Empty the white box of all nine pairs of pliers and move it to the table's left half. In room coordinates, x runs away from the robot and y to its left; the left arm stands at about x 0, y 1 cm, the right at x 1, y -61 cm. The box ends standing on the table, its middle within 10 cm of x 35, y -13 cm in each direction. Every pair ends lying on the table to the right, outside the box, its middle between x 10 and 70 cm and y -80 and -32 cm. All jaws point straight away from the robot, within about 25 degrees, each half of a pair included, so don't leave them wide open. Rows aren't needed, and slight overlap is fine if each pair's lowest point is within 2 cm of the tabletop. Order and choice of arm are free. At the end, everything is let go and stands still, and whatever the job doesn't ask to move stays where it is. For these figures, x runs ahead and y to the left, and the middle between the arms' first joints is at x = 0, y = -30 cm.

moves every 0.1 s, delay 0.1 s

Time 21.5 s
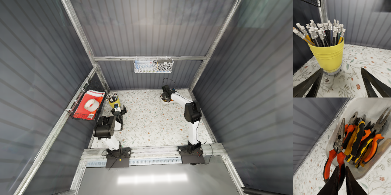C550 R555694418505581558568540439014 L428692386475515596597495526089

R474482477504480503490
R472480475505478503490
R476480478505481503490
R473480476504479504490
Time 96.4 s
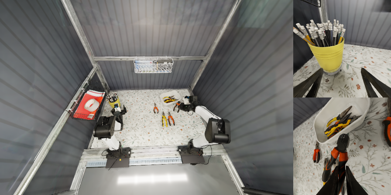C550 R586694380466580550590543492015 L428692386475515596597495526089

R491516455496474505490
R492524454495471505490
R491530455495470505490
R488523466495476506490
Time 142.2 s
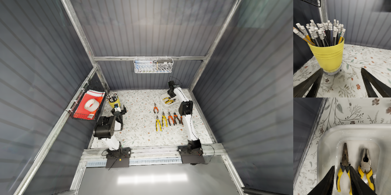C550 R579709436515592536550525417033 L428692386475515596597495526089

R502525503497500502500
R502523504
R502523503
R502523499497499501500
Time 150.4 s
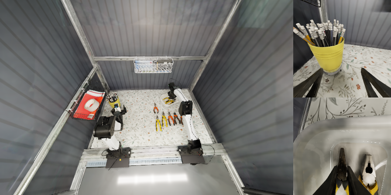C550 R581715436513593533549523416022 L428692386475515596597495526089

R499424504513500501490
R499412503516500501490
R499420505515500501490
R499428504514500501490
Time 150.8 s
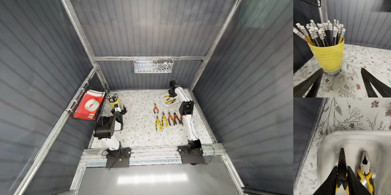C550 R581707436512592537549526417022 L428692386475515596597495526089

R499437504513500501490
R499445503511500500490
R499447504511500500490
R499447506512500500490
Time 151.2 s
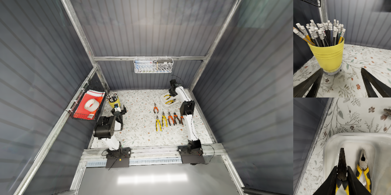C550 R581703436512592538549528417022 L428692386475515596597495526089

R501448506511500500490
R501454505510500500490
R501467504507501500490
R501485500503501499490
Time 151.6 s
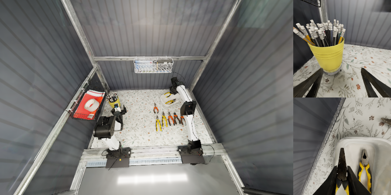C550 R581691438511588546549536420022 L428692386475515596597495526089

hold
R502509498
R501510498
R500508499
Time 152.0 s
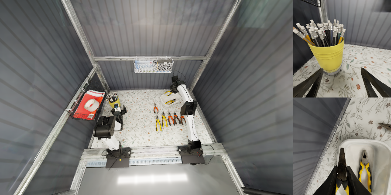C550 R581688438512587548549537421022 L428692386475515596597495526089

R500506499
hold
hold
R499498502
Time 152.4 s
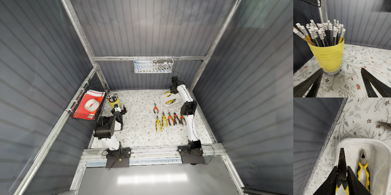C550 R581690437513588546549535420022 L428692386475515596597495526089

R499497503
R499497502
R499497502
R499498501
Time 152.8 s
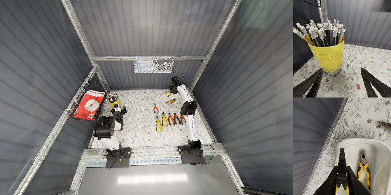C550 R581690437513588546549535420022 L428692386475515596597495526089

R499498501
R499498501
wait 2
R506500487500495500490
R512501473499490499490
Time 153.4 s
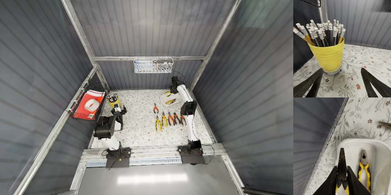C550 R581690437513588547549536420022 L428692386475515596597495526089

R518500462499485499490
R513488484505487501490
R514490490508486501490
R512500485505483501490
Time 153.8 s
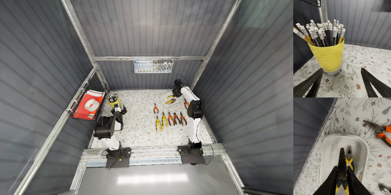C550 R586690424510589544556532423022 L428692386475515596597495526089

R513511469500480500490
R509507479500484500490
R510502481501484500490
R510501478502482501490
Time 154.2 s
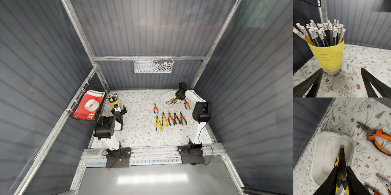C550 R592691415506589545565531431022 L428692386475515596597495526089

R512507466500480501490
R509506474499484501490
R509505476500483500490
R508506475500481500490
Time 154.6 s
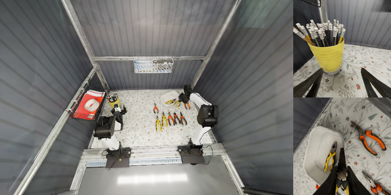C550 R597691406501589546573530439022 L428692386475515596597495526089

R511511463498479500490
R508509472498483501490
R509508473499482501490
R507509471499480501490
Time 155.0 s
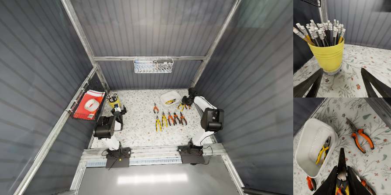C550 R603692396497589545581528448022 L428692386475515596597495526089

R508513461498478502490
R505510471498483502490
R505512471498481502490
R504517468497479502490
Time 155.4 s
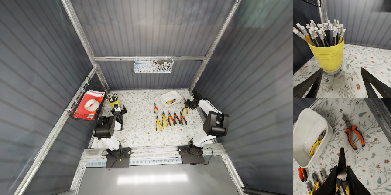C550 R608693387493590544587527459022 L428692386475515596597495526089

R503521464496478503490
R505527463496477502490
R502532465496474502490
R497530471496476503490
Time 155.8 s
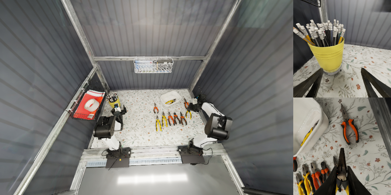C550 R613697378489591540593524473022 L428692386475515596597495526089

R494532479497478504490
R492532487498480504490
R491536489498481505490
R491538490497484506490
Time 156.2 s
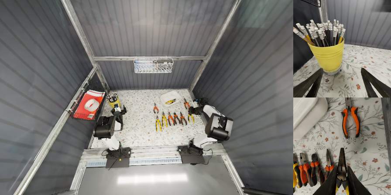C550 R615703372485592537597520488022 L428692386475515596597495526089

R491532491497487506490
R490527493498491506490
R489524494498493507490
R489525494497495507490
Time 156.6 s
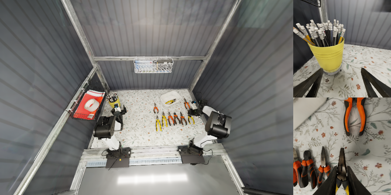C550 R616709371483592535598519497022 L428692386475515596597495526089

R489526493496496508490
R489525492496497508490
R489525492497497508490
R489524492497497508490
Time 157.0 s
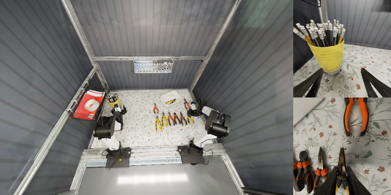C550 R616712372483592535598519498022 L428692386475515596597495526089

R489522492496497508490
R489518492496497508490
R489516491496497508490
R488515491496497508490
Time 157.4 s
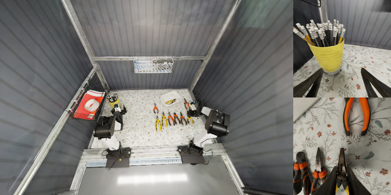C550 R616714372483592535598519498022 L428692386475515596597495526089

R488515491496497508490
R488516491496497508490
R490514491496497507490
R492509493497498505490
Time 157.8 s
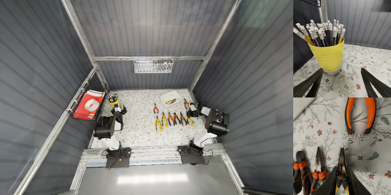C550 R614716371479592533598522499022 L428692386475515596597495526089

R496503497499499503490
R497501497
R497501497
R497502497
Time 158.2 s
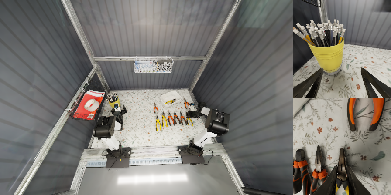C550 R614717370477592533597524500022 L428692386475515596597495526089

R497502498
R497502498
R498501498
R498501498
R499501498
R499501498
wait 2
R500501499500500500516
R500501499500500500516
R500500500500500499515
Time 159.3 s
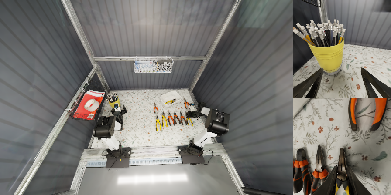C550 R613717370475591532597526501029 L428692386475515596597495526089

R502500501
R504500500
R504500500
R510477500
R515453501
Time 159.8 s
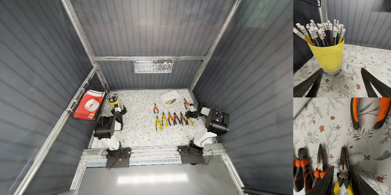C550 R612717369474591532596527501037 L428692386475515596597495526089

R513435505500509497500
R509425509501516494500
R496438513499522494500
R486454518496526496500
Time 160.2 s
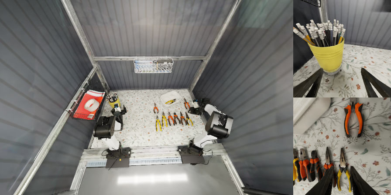C550 R616701372480592535597524492037 L428692386475515596597495526089

R482475527496527497500
R484486533497527496500
R488493535498526496500
R488497538498525496500
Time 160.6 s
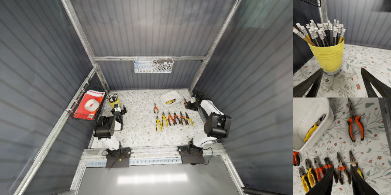C550 R607693380489594533594521472037 L428692386475515596597495526089

R488496540500525495500
R487494542501525494500
R486494542502524494500
R487495542501525494500
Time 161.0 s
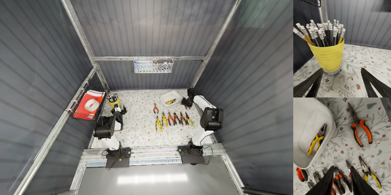C550 R599695392497595531587517454037 L428692386475515596597495526089

R487495541501524494500
R487495540501524494500
R486496538501524494500
R487496534500522494500
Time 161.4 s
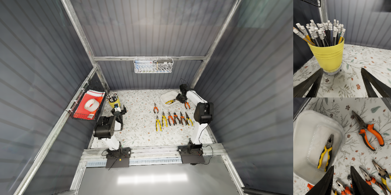C550 R592695405507595530577514438037 L428692386475515596597495526089

R494496523500518495500
R497497516499516495500
R499496512499514495500
R498495515500512495500
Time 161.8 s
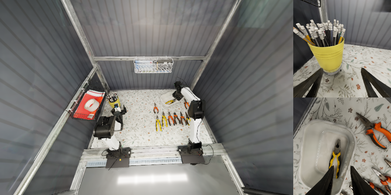C550 R587696414513595527566512426037 L428692386475515596597495526089

R496497513500510495500
R497498509499509495500
R499498507499508495500
R501498506500507495500
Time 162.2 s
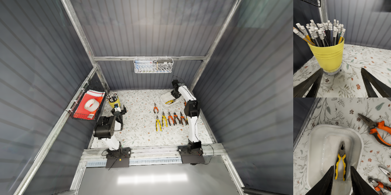C550 R584696419516595526560511421037 L428692386475515596597495526089

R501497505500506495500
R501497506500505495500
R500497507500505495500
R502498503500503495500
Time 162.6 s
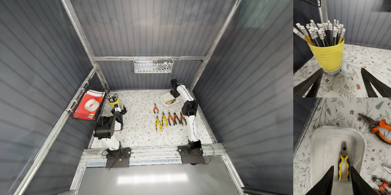C550 R583696422518595525556511418037 L428692386475515596597495526089

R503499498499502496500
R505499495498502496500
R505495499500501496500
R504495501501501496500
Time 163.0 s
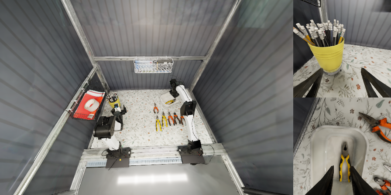C550 R582696422519595523554510417037 L428692386475515596597495526089

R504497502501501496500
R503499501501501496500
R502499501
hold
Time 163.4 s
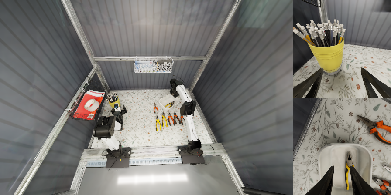C550 R583696422522595524554509416037 L428692386475515596597495526089

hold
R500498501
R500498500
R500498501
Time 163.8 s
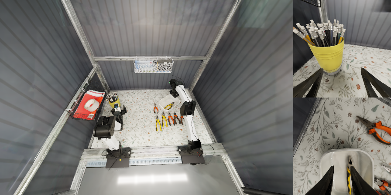C550 R583696422523594523554507416037 L428692386475515596597495526089

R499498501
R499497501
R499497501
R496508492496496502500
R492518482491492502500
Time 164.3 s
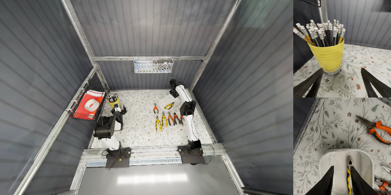C550 R583697422523595522554507416037 L428692386475515596597495526089

R488525474487488503506
R485519476488486505506
R486505487494488505500
R489503493497491505500
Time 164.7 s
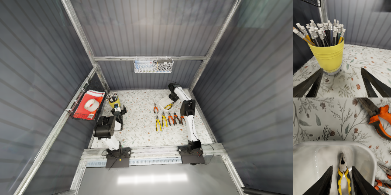C550 R582708413522597508560493420042 L428692386475515596597495526089

R492504495498492505500
R494502496499494504500
R495503499500495504500
R496502502502496504500
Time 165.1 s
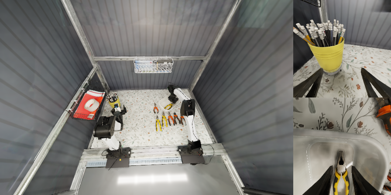C550 R581713410521598504564490424042 L428692386475515596597495526089

R497503503502497504500
R498499503502497503500
R498496504503498503500
R499498503502498503500
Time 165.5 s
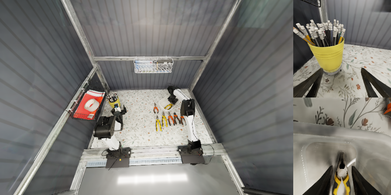C550 R580716411520598505565490425042 L428692386475515596597495526089

R500500502502498503500
R501500503502498503500
R501500503502498503500
R500500502501498503500
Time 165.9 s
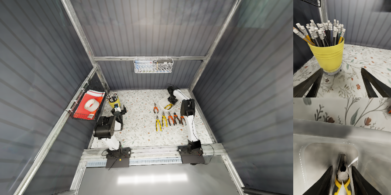C550 R580718411520598506566491425042 L428692386475515596597495526089

R499500501501498503500
R499500501500498503500
R499500500500498503500
hold
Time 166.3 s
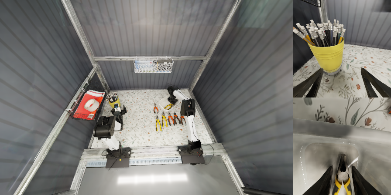C550 R580718411520598506566491425042 L428692386475515596597495526089

hold
hold
hold
hold
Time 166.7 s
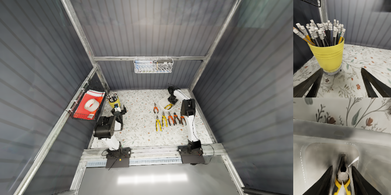C550 R580718411518598506567493426042 L428692386475515596597495526089

hold
hold
hold
R500499500500500500460
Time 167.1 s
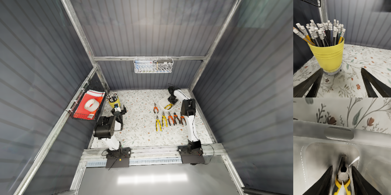C550 R580718411517598507567493426042 L428692386475515596597495526089

R500499500500500499460
R500499500500501499477
R501499501500501499476
R502499501500501499476
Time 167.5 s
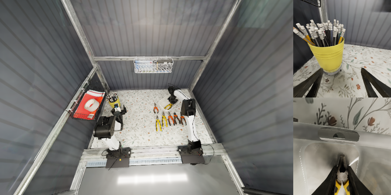C550 R580718411517598507567494426024 L428692386475515596597495526089

R502479501
R501459501
R501441501501501499490
R502436498501501499490
R503442490502501499490
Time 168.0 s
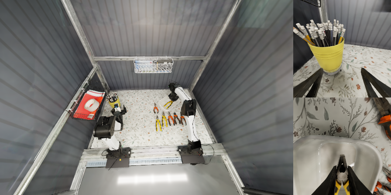C550 R580704415516598513567499426024 L428692386475515596597495526089

R504449485502501499490
R505470483
R504474489
R503474496504501499490
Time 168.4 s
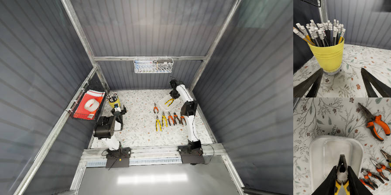C550 R580695412516598512567498426024 L428692386475515596597495526089

R502475499505501500490
R502476500505501500490
R502476500505501500490
R502478500505501500490
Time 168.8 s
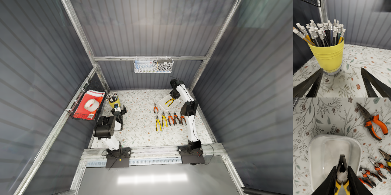C550 R580693412516598512567498426024 L428692386475515596597495526089

R501485500504501499490
R501494500
R501504501
R500509501
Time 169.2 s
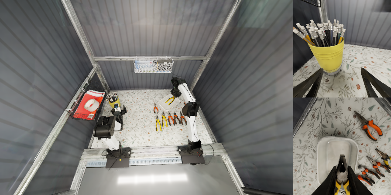C550 R581686412516597518567503426024 L428692386475515596597495526089

R500509501
R499509501
R499509501
R499509501
R499508500
R499508500
R499508500
R499507500
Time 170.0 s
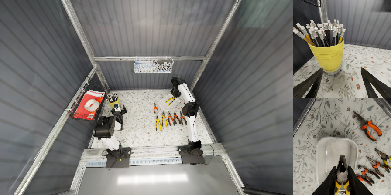C550 R581687412517597517567502425024 L428692386475515596597495526089

R499503500
hold
R500497500
R500497500
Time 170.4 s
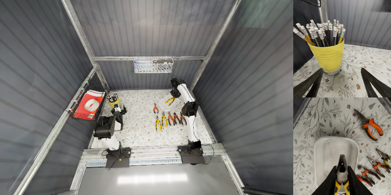C550 R581689412517597515567500426024 L428692386475515596597495526089

R500497500
R500497500
R500497501
R500497501
R500498501
R500497501
R512499491500495500490
R523501482500491500490
R533500474500486500490
R527487488506488501490
R527482495509487502490
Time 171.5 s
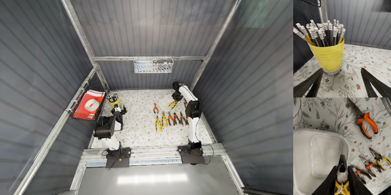C550 R587694402518598507571492430024 L428692386475515596597495526089

R525487494508484502490
R528496483504482502490
R520496486503485502490
R523495487503485501490
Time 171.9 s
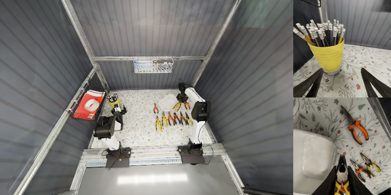C550 R597693397516598512578495438024 L428692386475515596597495526089

R524494488505483501490
R528497480504481501490
R521495485503484502490
R524495487504484501490
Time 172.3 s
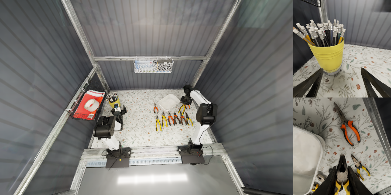C550 R606694390515598513585494448024 L428692386475515596597495526089

R524497487504482501490
R527501479503480501490
R530504476502479501490
R531507479503477501490
